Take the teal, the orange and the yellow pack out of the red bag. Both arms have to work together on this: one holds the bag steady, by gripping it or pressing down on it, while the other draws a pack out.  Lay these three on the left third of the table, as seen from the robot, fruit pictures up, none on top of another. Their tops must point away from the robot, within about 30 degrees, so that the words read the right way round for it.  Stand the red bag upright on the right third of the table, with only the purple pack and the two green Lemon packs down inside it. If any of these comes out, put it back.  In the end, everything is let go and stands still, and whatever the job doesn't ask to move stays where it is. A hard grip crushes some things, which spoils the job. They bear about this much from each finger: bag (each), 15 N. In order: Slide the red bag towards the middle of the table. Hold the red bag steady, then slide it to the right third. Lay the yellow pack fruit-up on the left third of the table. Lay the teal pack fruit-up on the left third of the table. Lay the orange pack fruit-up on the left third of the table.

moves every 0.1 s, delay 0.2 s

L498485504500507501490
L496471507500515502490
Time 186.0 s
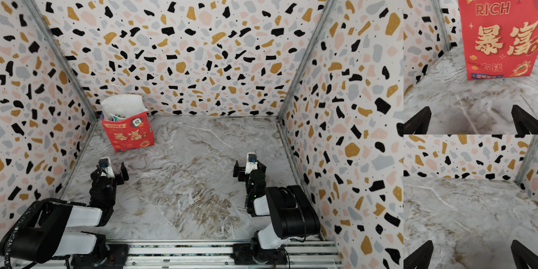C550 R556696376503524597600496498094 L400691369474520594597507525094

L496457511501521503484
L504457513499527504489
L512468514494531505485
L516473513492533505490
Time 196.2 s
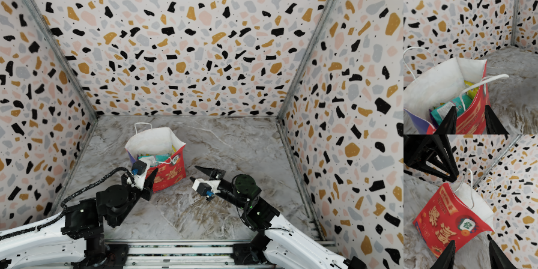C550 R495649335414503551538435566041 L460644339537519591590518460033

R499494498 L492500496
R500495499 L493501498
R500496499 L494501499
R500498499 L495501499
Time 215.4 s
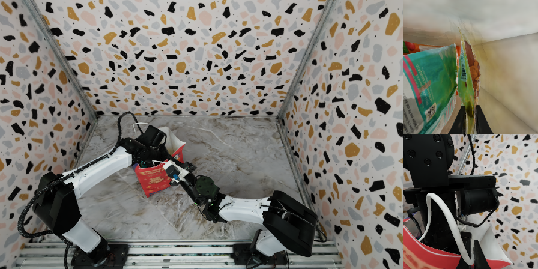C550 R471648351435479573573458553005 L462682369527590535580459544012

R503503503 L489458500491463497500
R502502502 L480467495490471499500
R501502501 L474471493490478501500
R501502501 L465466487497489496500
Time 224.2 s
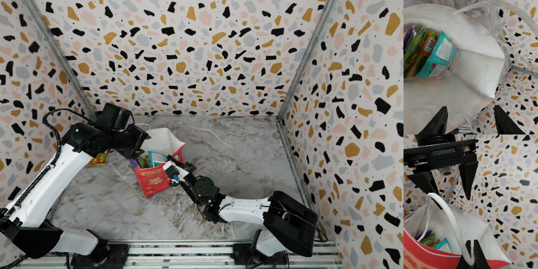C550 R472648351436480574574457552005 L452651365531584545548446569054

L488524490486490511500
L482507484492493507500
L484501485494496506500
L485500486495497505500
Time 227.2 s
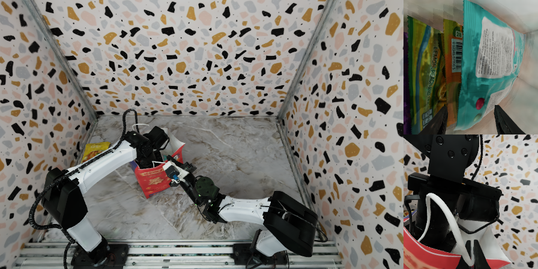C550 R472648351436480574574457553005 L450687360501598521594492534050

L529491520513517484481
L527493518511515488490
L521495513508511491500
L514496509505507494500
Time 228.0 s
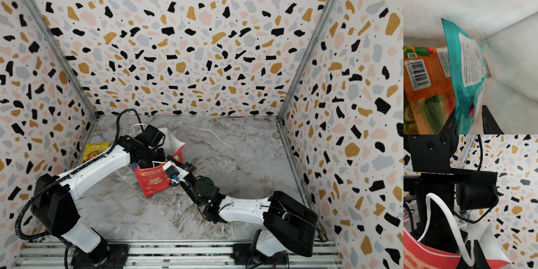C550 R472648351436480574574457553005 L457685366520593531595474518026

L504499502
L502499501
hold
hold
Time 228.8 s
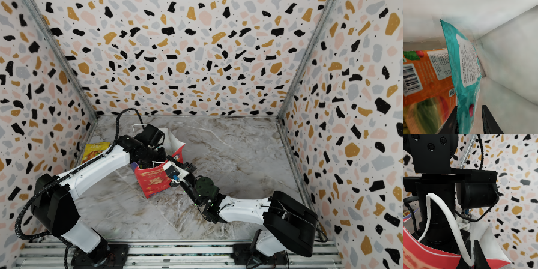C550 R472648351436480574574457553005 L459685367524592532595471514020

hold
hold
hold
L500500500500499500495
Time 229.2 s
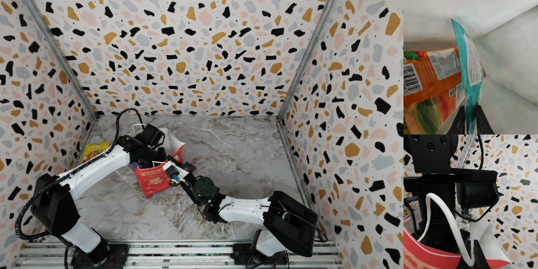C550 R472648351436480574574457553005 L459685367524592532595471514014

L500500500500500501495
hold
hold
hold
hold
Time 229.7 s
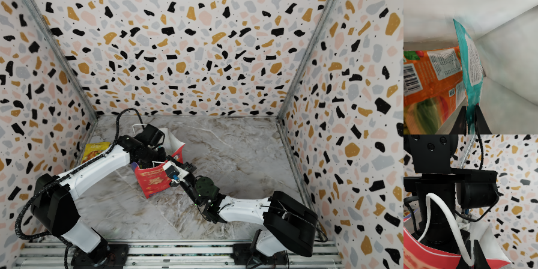C550 R472648351436480574574457553005 L459685367523592532594471515010

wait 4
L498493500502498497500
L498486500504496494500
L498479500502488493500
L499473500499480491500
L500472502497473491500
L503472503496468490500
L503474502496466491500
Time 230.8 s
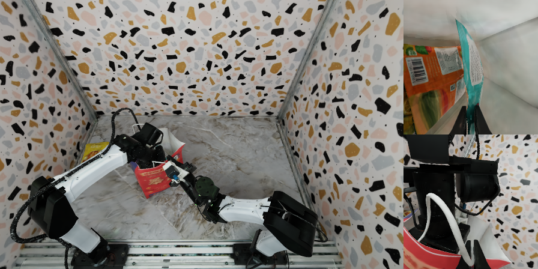C550 R472648351436480574574457553005 L458677367522591535588465533010

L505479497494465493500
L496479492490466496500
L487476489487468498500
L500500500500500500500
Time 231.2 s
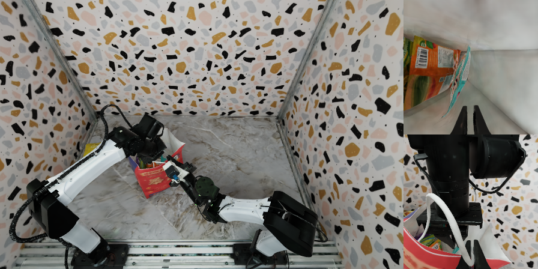C550 R472648351436480574574457553005 L460666368518590540570459559009

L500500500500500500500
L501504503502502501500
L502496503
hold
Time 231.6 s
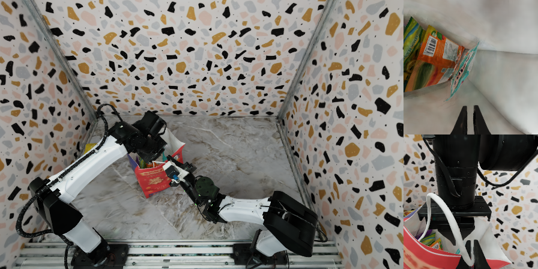C550 R472648351436480574574457553005 L460664367517590539567460562009

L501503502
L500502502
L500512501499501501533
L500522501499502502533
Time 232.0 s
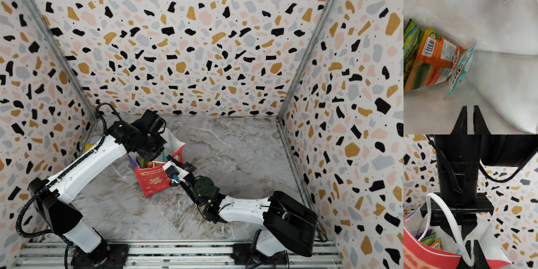C550 R472648351436480574574457553005 L460664367518590539567460562009

L501530501500508502517
L501533501501515502500
L502524502505523501500
L504514502508530499500
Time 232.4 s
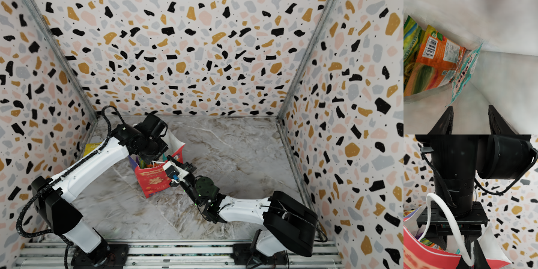C550 R472648351436480574574457553005 L459673367515592537571464561041

L508507501511534498500
L510507501512536498500
L514511501513535499500
L516515502512533499500
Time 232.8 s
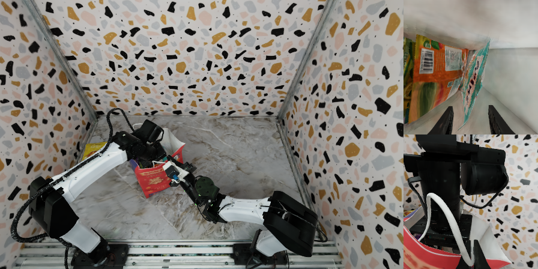C550 R472648351436480574574457553005 L457678367522590537585463539041

L517515503509526498486
L516512504505520498487
L513506503503513498493
L510507501501509498500
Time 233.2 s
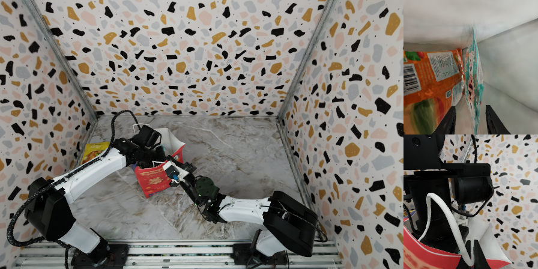C550 R472648351436480574574457553005 L460683368530588537592463514028

L508506499500506498500
L507505499500505497500
L506505498499504497500
L506506498499504498500
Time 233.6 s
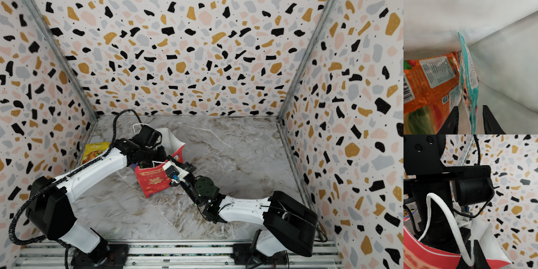C550 R472648351436480574574457553005 L461684369531587538592463510028

L504506497499503498500
L502505498
L501504498
hold
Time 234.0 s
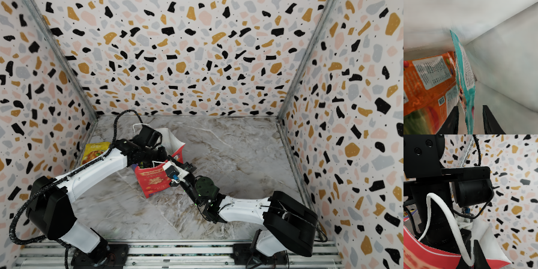C550 R472648351436480574574457553005 L462685369534587536592461507028

hold
hold
hold
L499500500500500501485
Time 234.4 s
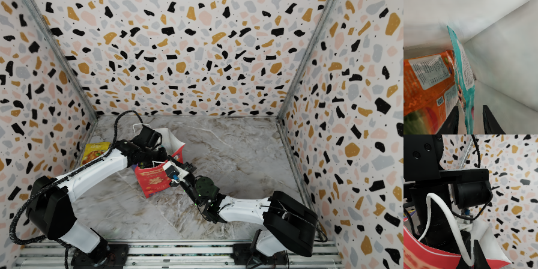C550 R472648351436480574574457553005 L462685369535587536592461507028

L499500500500500501485
L499500500500500501492
hold
hold
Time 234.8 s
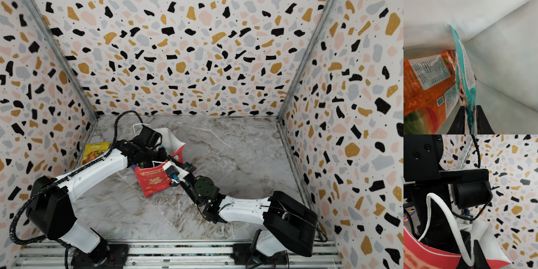C550 R472648351436480574574457553005 L462685369535587536592461507014

hold
L500500500499500500494
L500500500499500500494
hold
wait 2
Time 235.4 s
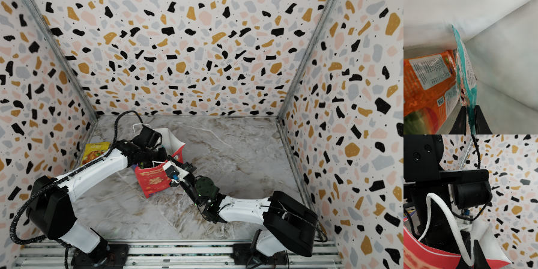C550 R472648351436480574574457553005 L462685369534587536592461507011

hold
hold
hold
hold
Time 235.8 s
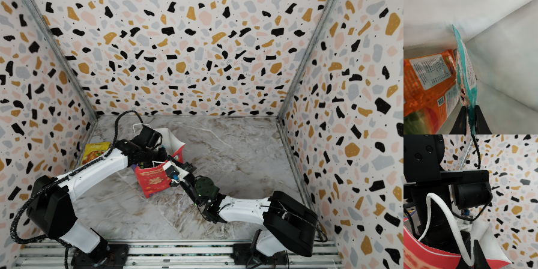C550 R472648351436480574574457553005 L462685369534587536592461507011

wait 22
L501499500499497498504
L501499500498493497500
L501499500498493497496
L500500500498495498495
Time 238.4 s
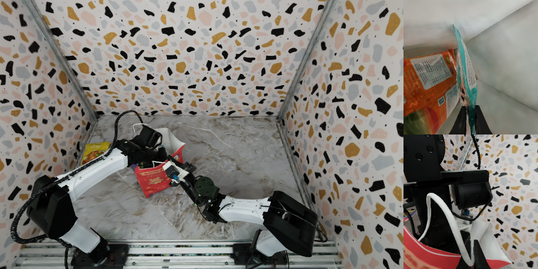C550 R472648351436480574574457553005 L462685369534587536592461509013

L499500500499497498500
L500500500499497498500
L500500499499497498500
L500500499499497499500
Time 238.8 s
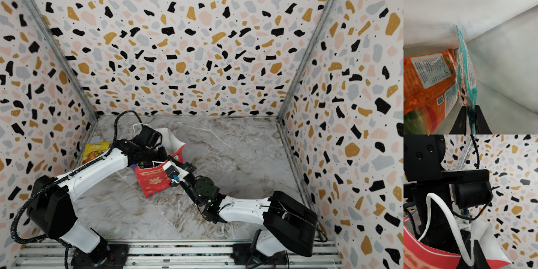C550 R472648351436480574574457553005 L462685369534587536591460511011

hold
hold
hold
hold
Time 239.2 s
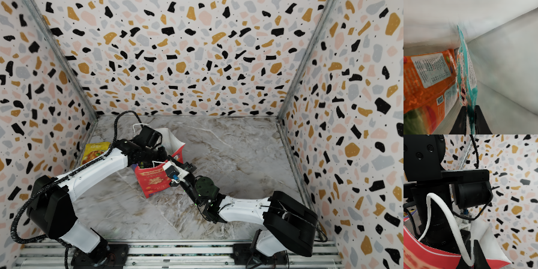C550 R472648351436480574574457553005 L462685369534587536590459513011

L495495498501500502500
L491490496502501504500
L488482495500496505500
L487475493497491507500
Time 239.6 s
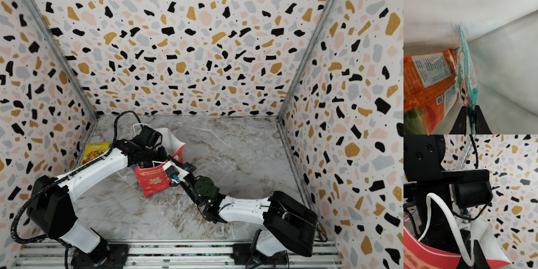C550 R472648351436480574574457553005 L462685369534587536590459514011

L488472494494481505500
L491475496493474501500
L492482495492470499500
L491489495491467498500
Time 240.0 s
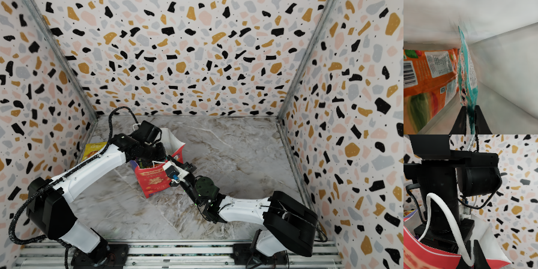C550 R472648351436480574574457553005 L461676368529588537587460528011

L491487495490465499500
L491482495491465500500
L485469491492470496500
L477460485492476493500
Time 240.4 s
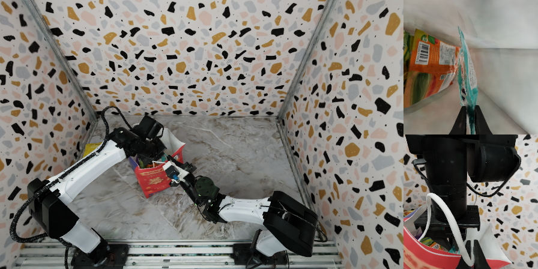C550 R472648351436480574574457553005 L459669368520590539570459559011

L465453477499486486500
L458445471507494481500
L454438464515503479500
L460436464520509480500
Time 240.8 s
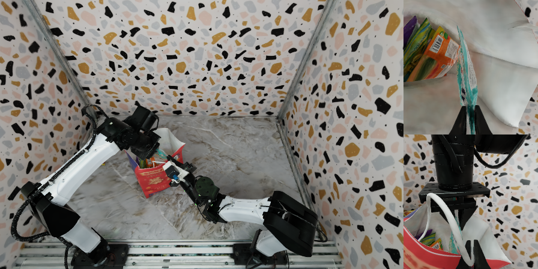C550 R472648351436480574574457553005 L452655364524588542549452572011

L468440467521514484500
L473445471520516488500
L472453468517512492500
L468456463514508494500
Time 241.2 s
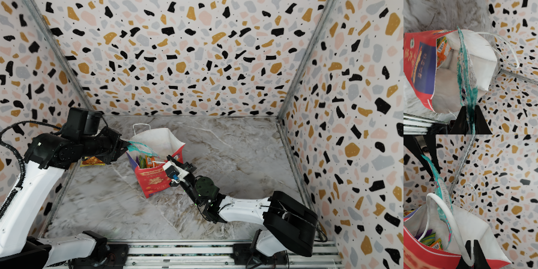C550 R472648351436480574574457553005 L435634353540570559535428560011

L461465458511499498500
L455474456508493501500
L455492466505488506500
L455504478502484510500
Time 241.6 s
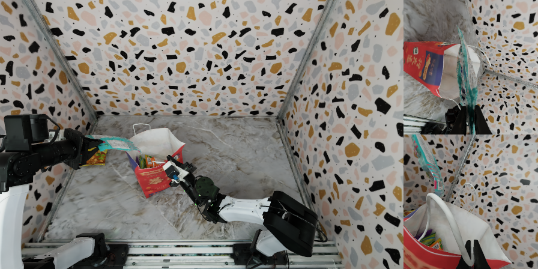C550 R472648351436480574574457553005 L414621342533559574522419555011

L458514492501483514500
L453519502500480517500
L448523507498477520500
L443521509497475522500
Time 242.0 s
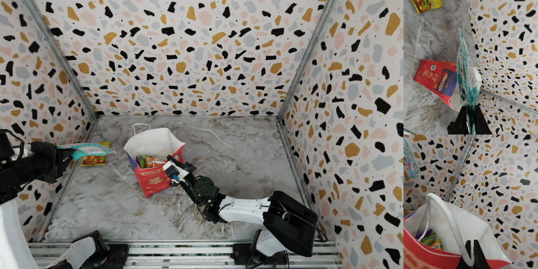C550 R472648351436480574574457553005 L401626336511563577516423561011

L446522508493477522500
L449524505489480522500
L457529500482485520500
L462535496476488519500
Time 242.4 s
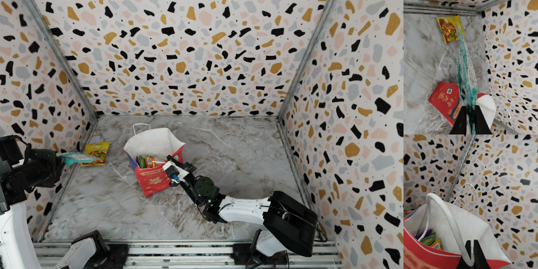C550 R472648351436480574574457553005 L389634336487569571514431571011

L469541492469492516500
L474550487463495514500
L477552482460496513500
L479554478458498513500
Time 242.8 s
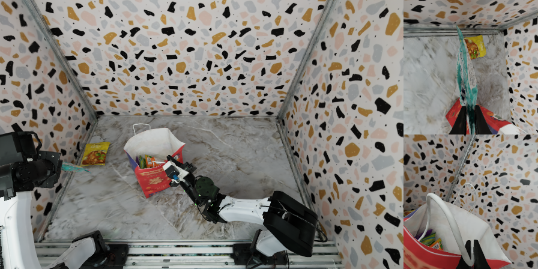C550 R472648351436480574574457553005 L380647335471585545513458590011

L480550474458498513500
L479549474457498512500
L479549473456498512500
L479548473456499512500
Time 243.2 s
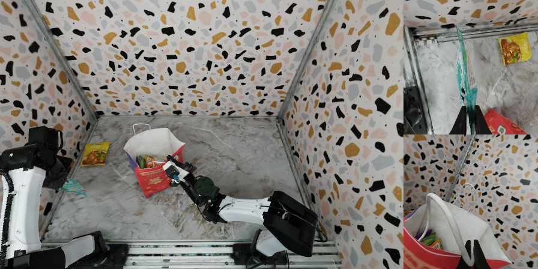C550 R472648351436480574574457553005 L376664331464593508513496599011

L484530476468500510500
L488512480480502509500
L492497484489503507500
L494496485490503506500
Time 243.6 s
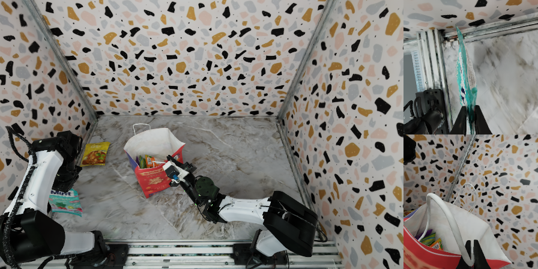C550 R472648351436480574574457553005 L373674329460590485510521597011

L495496485490503505500
L495497485490503505500
L496497487491503504500
L497499490493503502500
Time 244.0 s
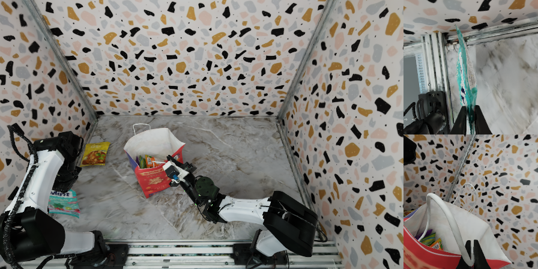C550 R472648351436480574574457553005 L372674327457588482510524596011

L499499494496502501500
L500500497497502500500
hold
hold
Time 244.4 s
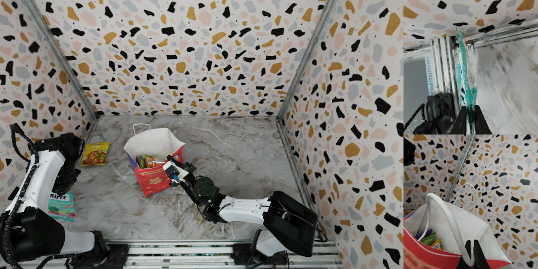C550 R472648351436480574574457553005 L372673325455587479510529595011

hold
hold
L501512511496500501500
L501524522490500501500
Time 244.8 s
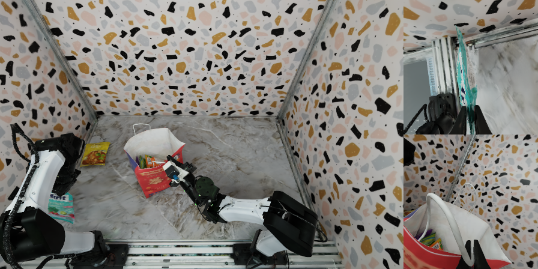C550 R472648351436480574574457553005 L372673325454586478512530595011

L501533530486499502500
L500536534487498503500
L500530534491497505500
L500525535493497505500
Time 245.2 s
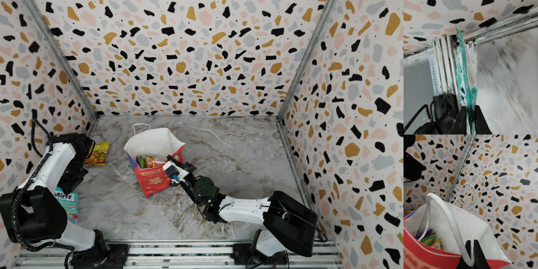C550 R472648351436480574574457553005 L373684332454580463515549586011

L500524533493497505500
L500524531492497505500
L501522524492497505500
L501519517492497504500
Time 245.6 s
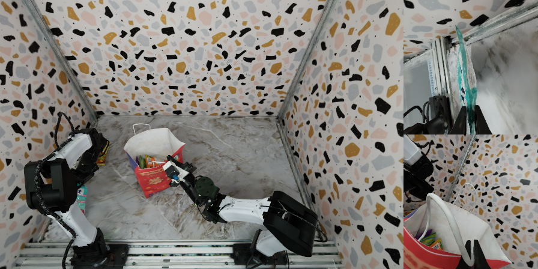C550 R472648351436480574574457553005 L373693343451574454513558580011

L501517511491497504510
L501519511491497503510
L502524512492497503507
L503526510492497502500
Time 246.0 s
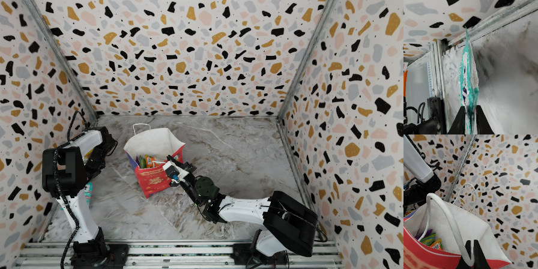C550 R472648351436480574574457553005 L373699348448569449511564576020

L504523513497498500507
L505519517502499498507
L508507524512501494517
L512498530519503490513
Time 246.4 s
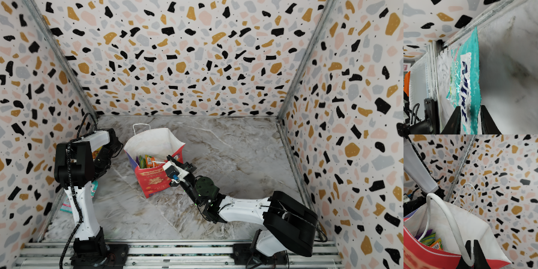C550 R472648351436480574574457553005 L374706353447566447512568573030

L522478520526502484507
L530458509533500480500
L536445497536499477505
L540445494536499475505
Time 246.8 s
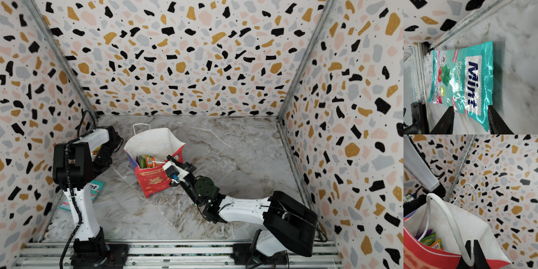C550 R472648351436480574574457553005 L377701357451579463520551583040

L542451495534500473500
L543455495533501472500
L547456498531503472500
L550454500530504473500
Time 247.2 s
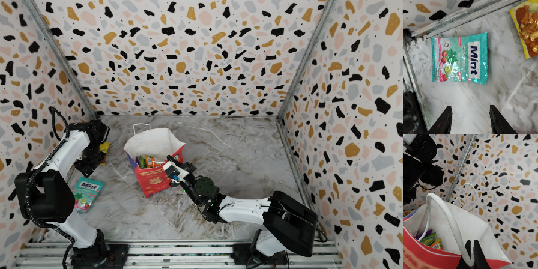C550 R472648351436480574574457553005 L386680352467594496526512596044

L557456505528508473505
L562457508526511474505
L569456513524514475500
L574454517523516475500
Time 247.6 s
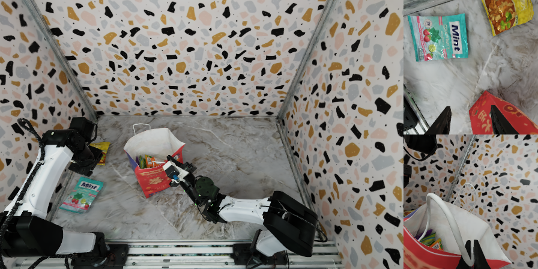C550 R472648351436480574574457553005 L401665349490596526534478592048

L577453520522518476500
L577453520521519476500
L578451520521519476500
L578448520521519476500
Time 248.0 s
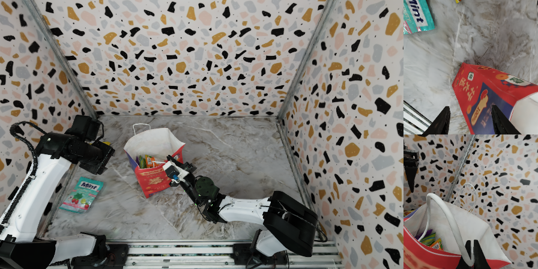C550 R472648351436480574574457553005 L423655352513590541547458578048

L571470525512511483500
L562492530502503490500
L550522534490493499500
L538539534483486505500
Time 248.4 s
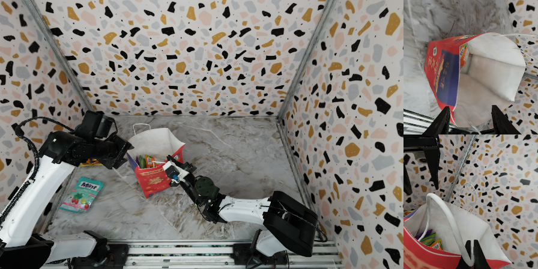C550 R472648351436480574574457553005 L442650356526586544552449568048

L526545526482485509500
L518547518483487512500
L511541509488499513500
L509535504492511513500
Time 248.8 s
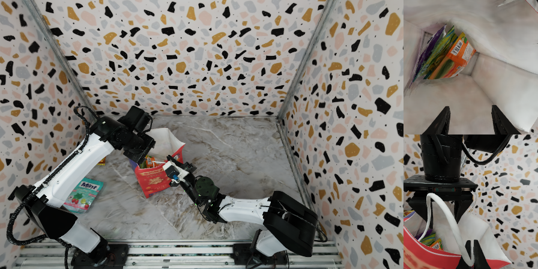C550 R472648351436480574574457553005 L451667363508596527552473581048

L504529501494521513500
L501528499493528514500
L498533496491532514500
L496535494490534514500
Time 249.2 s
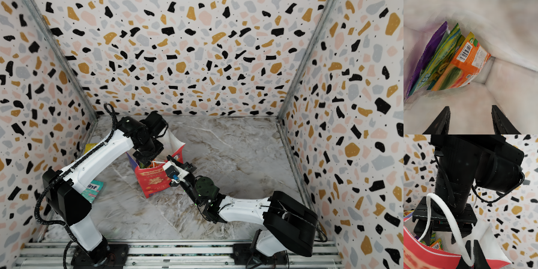C550 R472648351436480574574457553005 L450675363497598520569488571048

L493535491492535512500
L492534489493536510500
L496524490495526505500
L502508496498516500500
